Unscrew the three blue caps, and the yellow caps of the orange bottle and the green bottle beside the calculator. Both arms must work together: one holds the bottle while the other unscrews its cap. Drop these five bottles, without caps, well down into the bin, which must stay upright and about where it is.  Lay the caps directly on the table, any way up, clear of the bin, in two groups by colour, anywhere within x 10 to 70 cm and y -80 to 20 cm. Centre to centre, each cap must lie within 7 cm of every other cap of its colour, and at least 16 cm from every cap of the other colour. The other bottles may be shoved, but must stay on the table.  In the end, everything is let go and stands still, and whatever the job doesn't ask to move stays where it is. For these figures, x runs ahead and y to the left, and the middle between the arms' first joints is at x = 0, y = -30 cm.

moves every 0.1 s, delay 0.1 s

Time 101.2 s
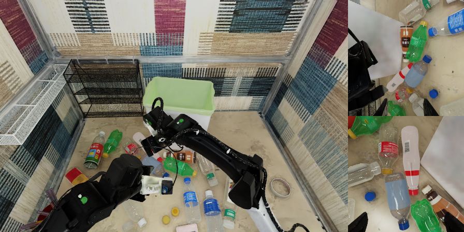C546 R480658361468588536577502564092 L482643323539566564495571430041

R499547484490489488500 L511482497512509499500
R500545484491490489500 L510484498511507499500
R501542484491491489500 L509485499510506499500
R501539485492492490500 L509485498509506499500
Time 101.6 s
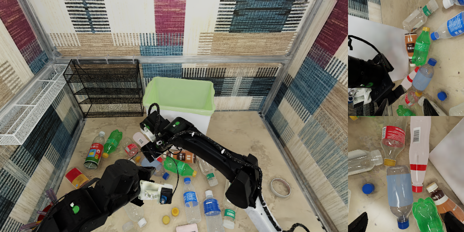C546 R479664359470591529571501570092 L483640320544560566489577437041

R500537486492493491500 L508485499509505498500
R501536487492494491500 L508486499508505498500
R502535487492494491500 L508488501507504498500
R502535487492495491500 L508488501507504498500
